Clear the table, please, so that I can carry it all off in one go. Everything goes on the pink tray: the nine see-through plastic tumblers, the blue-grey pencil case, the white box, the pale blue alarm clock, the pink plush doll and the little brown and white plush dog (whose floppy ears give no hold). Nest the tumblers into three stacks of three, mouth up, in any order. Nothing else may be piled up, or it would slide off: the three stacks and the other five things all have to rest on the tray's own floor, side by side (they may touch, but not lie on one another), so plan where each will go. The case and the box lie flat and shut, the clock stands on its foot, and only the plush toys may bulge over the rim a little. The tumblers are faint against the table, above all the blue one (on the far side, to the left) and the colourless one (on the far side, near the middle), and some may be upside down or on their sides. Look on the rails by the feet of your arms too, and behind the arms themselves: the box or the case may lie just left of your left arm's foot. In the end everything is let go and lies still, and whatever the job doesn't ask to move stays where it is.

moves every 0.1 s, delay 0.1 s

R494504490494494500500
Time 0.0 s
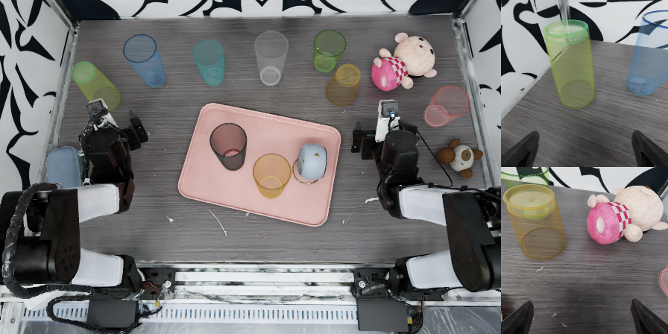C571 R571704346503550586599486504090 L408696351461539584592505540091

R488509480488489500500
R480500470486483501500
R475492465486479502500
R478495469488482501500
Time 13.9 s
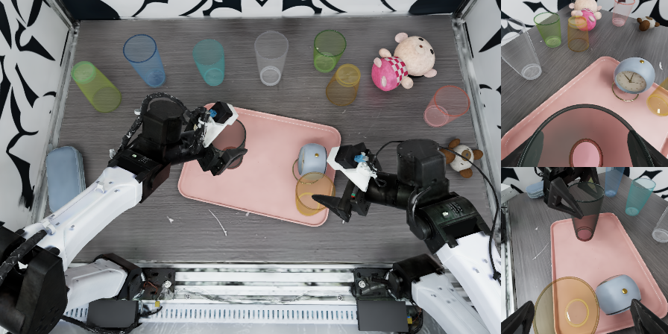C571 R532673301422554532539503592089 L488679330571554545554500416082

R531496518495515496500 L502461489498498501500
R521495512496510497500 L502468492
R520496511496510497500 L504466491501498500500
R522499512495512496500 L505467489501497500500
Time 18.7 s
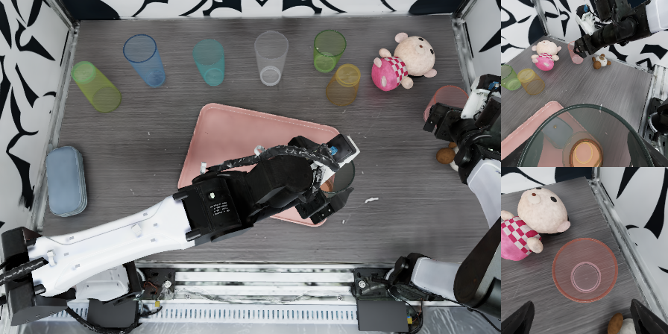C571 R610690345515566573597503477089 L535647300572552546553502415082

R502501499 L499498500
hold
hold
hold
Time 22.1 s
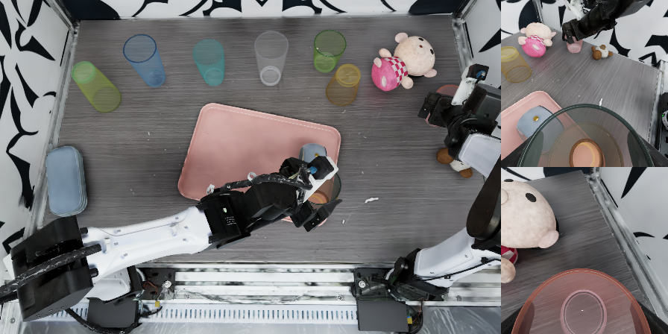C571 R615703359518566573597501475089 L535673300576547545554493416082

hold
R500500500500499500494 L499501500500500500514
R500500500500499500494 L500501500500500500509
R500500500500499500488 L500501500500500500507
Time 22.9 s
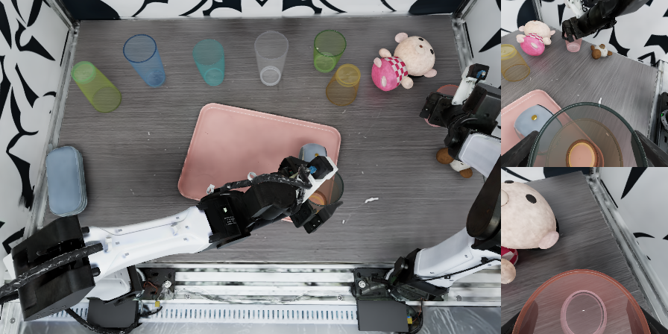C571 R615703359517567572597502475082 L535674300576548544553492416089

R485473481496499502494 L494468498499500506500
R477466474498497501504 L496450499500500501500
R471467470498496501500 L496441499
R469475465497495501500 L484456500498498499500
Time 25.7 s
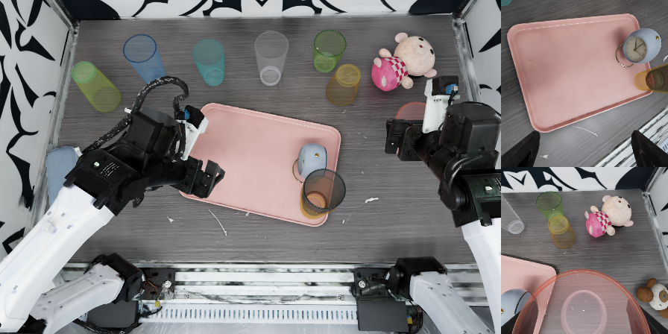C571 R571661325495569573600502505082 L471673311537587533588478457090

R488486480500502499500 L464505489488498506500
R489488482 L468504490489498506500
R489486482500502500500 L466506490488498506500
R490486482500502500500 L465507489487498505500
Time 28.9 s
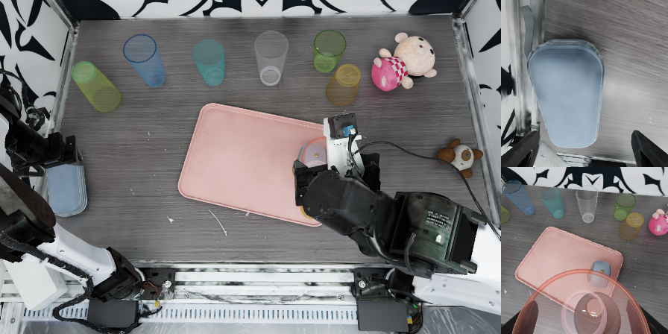C571 R524644300476567570596507525082 L381699318498599489596505526090

R510508501502503495500 L496501488493502498500
R510510501502503495500 L496502488493502498500
R510511501502503495500 L496502489493502498500
R509511502502503496500 L497501489493502497500
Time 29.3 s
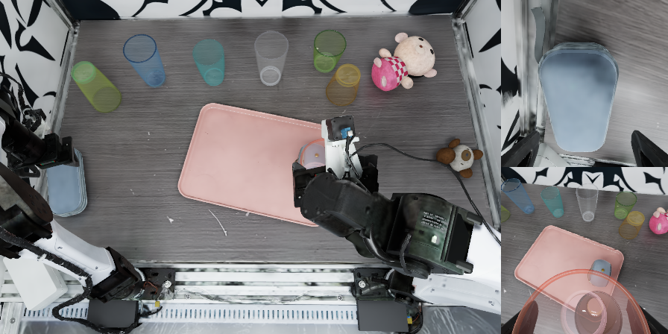C571 R524645300477568570597507525082 L378701318498599487596506527090

R509509502503503496500 L496501489493501497500
R509508501503503496500 L496501489493501497500
R509506501503503497500 L499500489493502497500
R510504502503503497500 L502498489493502497500
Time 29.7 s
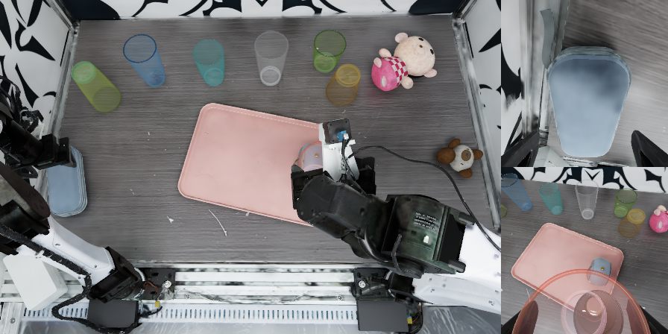C571 R524648299478568570597506525082 L375703318498599487596506528090

R510503502503503497500 L504496489494503497500
R511502502503503497500 L505495489494502497500
R511502502503503497500 L505496489494502497500
R511502502503503497500 L505496488494502497500
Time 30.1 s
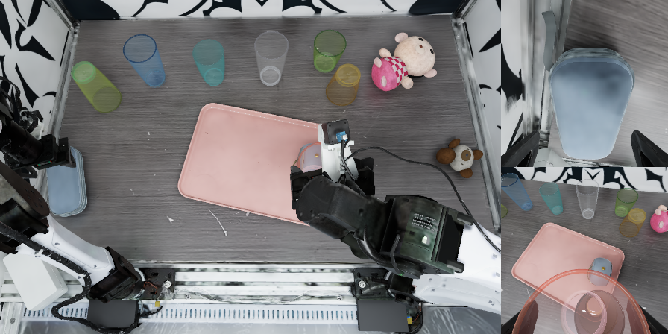C571 R524648299478568570597506525082 L375703318498599487596506528090

R510502502502503497500 L506496488494502497500
R507501501502502498500 L506497488494501497500
R505501501 L506498490495501497500
R504502500 L505499493496500498500
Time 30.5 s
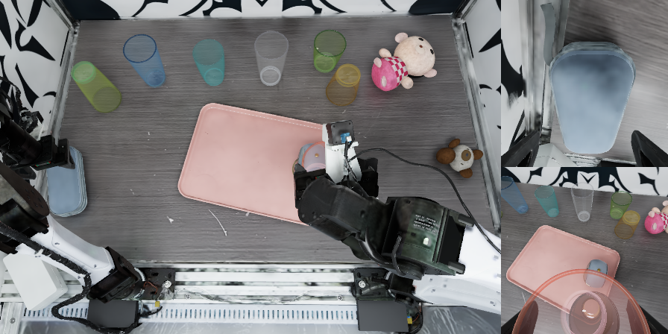C571 R526648300480566572597504523082 L375702317498599484596506526090

R502501499 L503500496
L501500498
R501502499 L500500501
hold
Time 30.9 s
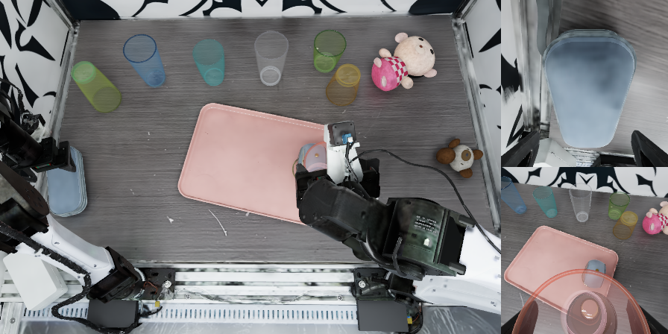C571 R526648300481566572597503523082 L376702315500598481597505526090

hold
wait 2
R502495501506501497500 L502507501
R505489503513503494500 L503514501502500501500
R505493501514502493500 L504521500
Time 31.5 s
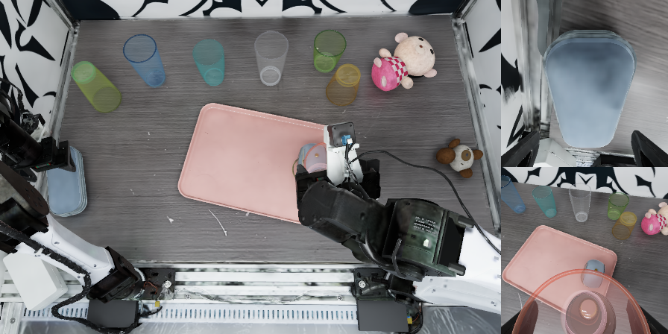C571 R526648300482565574597501523082 L376702315500598481597505526090

R505499500512502494500 L505526497
R506508499507502497500 L502522498
R506512499504501500500 L500519499502499501500
R505519500503501502500 L500517500
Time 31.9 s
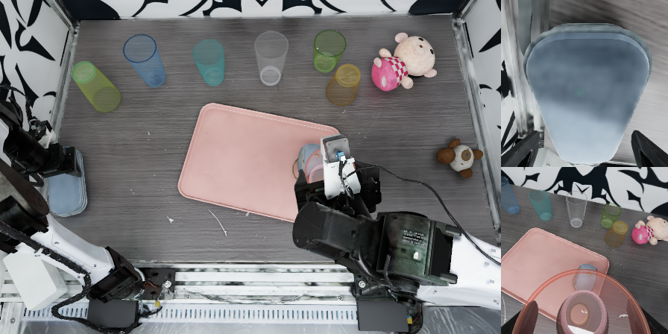C571 R528650298486560579597491524082 L377708314500598481597505526090

R502523501502501503500 L501516500501499500500
R498516502502501504500 L502514499
R495514503502501504500 L502511499
R494514502502501505500 L503509498
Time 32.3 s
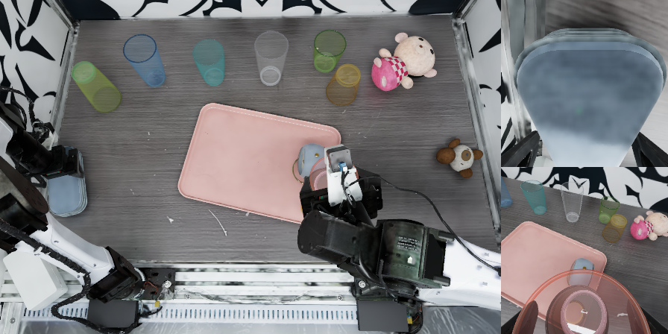C571 R531658298487559580597489523082 L377711314499598481597505526090

R495514502501501504500 L503508498
R495512502501501504500 L503507498
R495508502502500504500 L503506498
R496507502502500504500 L503506498
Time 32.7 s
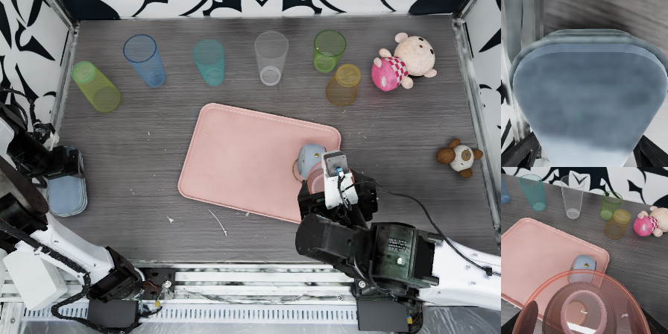C571 R530664298487559580597490523082 L377712314499598482597506526090

R496506502501500503500 L503506498
R496504502 L503504498
R496504502 L501502500
R497505502
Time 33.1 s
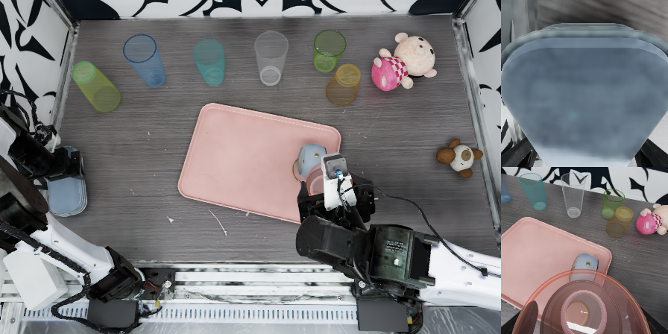C571 R530667298486558580597492523082 L377713313499598481596505526090

R499505502
R499504501
R499502501
R499501502
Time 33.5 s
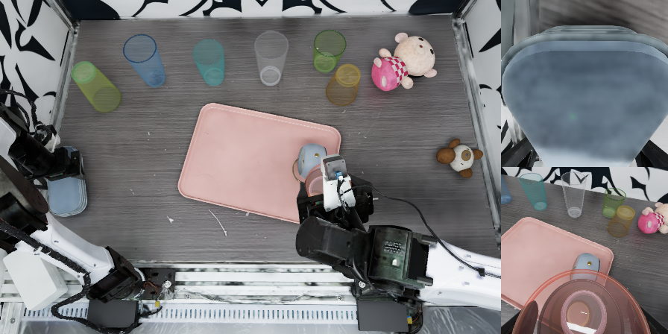C571 R530668298485558580597493523082 L377713313499598482596506526090

R499501502
hold
hold
R497500502500500499500 L501500499499500499494
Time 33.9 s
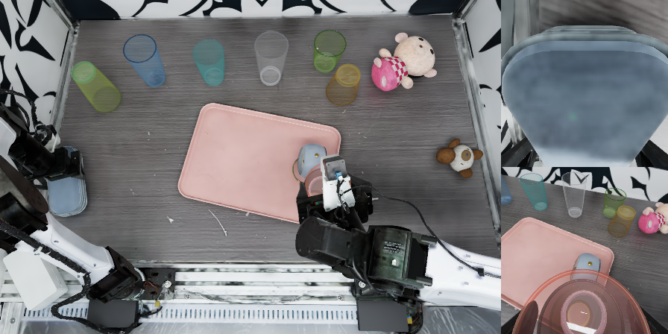C571 R530668298485558580597493523082 L377713313499598482596506526090

R496500503 L501500499499500499494
R494500503 L501500499499500499488
R493500504 L501500499499500500488
R495500503 L503490496498501499488
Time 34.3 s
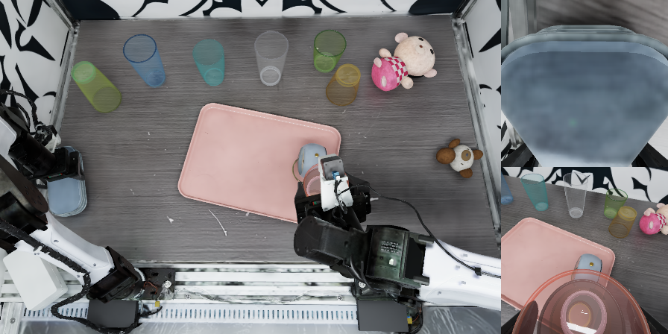C571 R529668298485557580597493523082 L377714313500598481596505526081

R496500503 L506481492496501497494
R498500502 L509472495497505498494
R498500502 L510465501499508499494
R498500501499501499514 L517465509502513501504
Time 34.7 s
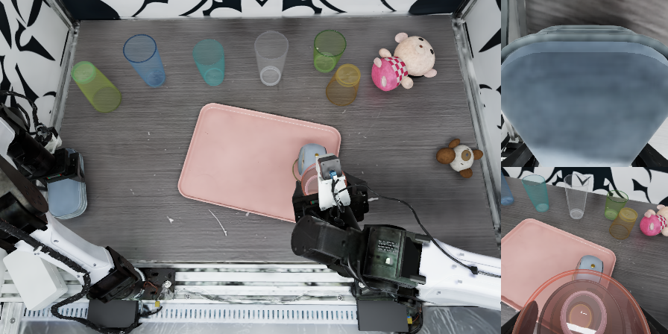C571 R528668299485557581597492523082 L379712311503597477597503526080

R498500501499501499508 L525466515504517503500
R499499501499501500506 L533469517504521503500
R500496500 L535473516503522502500
R503490499499501500500 L536478514502523501500
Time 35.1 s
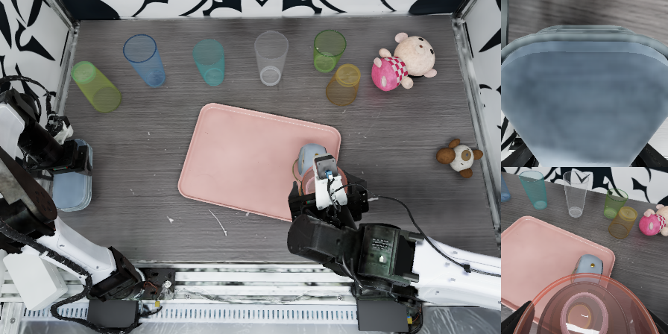C571 R528669299487558581597490523089 L387705316499598479599503511080

R507486498498500497500 L535481512501523501500
R508477497498500496500 L535481512502524501500
R509472497498500495500 L535481512502525502500
R506467497498499496500 L535481513503526502500
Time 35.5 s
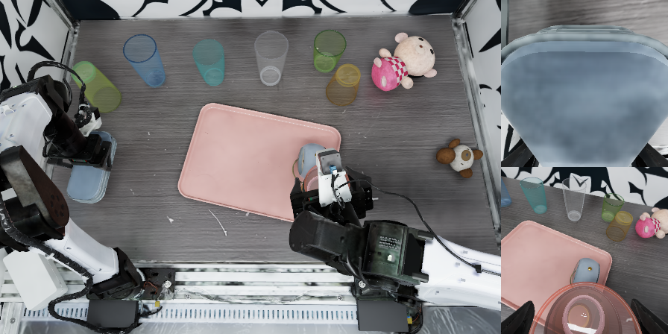C571 R528663299487558581597490522089 L400703319496598479599502488080

R504464497499499496500 L534482513503526502500
R503478497498499496500 L522483510503519502500
R509485501499501497500 L522482511504520502500
R515490505499502498500 L525482514504522502500
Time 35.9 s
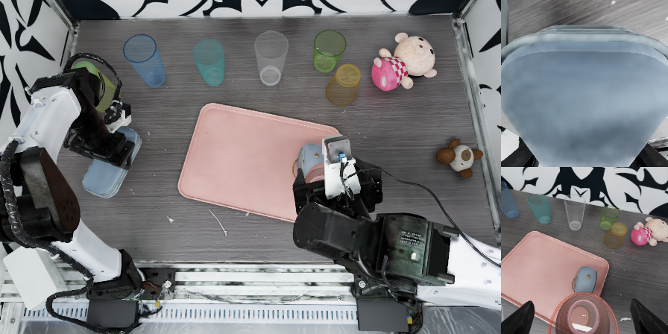C571 R528650300487557581597492522089 L411702322492598479594501466080

R526494512499509500500 L528482516504524502500
R535495517499513503500 L531483516504525501500
R534500515499514503500 L524485513503520501500
R535505515498515503500 L523487512502521501500
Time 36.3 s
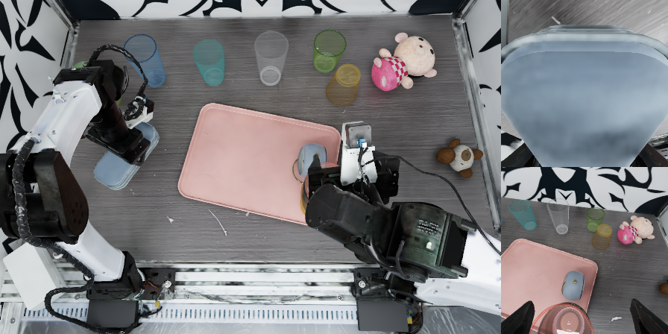C571 R536647305496557582599493510089 L421699325488598484585502447080

R534511515498517502500 L526489513501523502500
R527514512497514501500 L522491511501520502500
R528517511497516501500 L525493512501522501500
R530518513497518502500 L527492512501523501500
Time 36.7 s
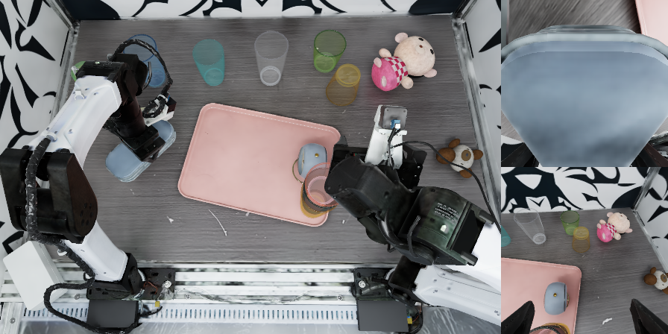C571 R547647310510557582600496491089 L430698328485598487573502432080

R525517510497515501500 L521491512501519501500
R526519511497517501500 L525491513501522501500
R527520512497518502500 L528492513501524501500
R535523515497523503500 L534492515501527501500
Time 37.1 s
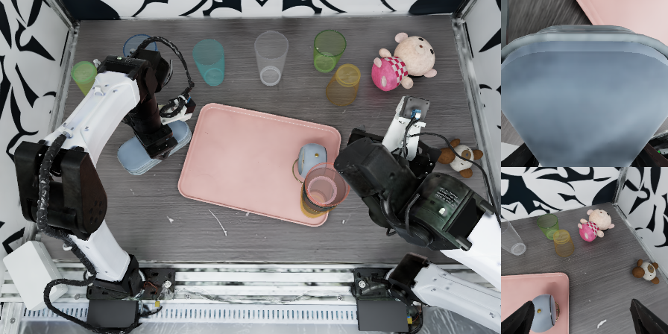C571 R557650315524558578596498472089 L438697331484598490559502419080

R536525515497525503500 L538492516502529501500
R533526514498525504500 L538492516502529501500
R532526514499525504500 L536492516502528501500
R533527512500525505500 L536492517501527501500
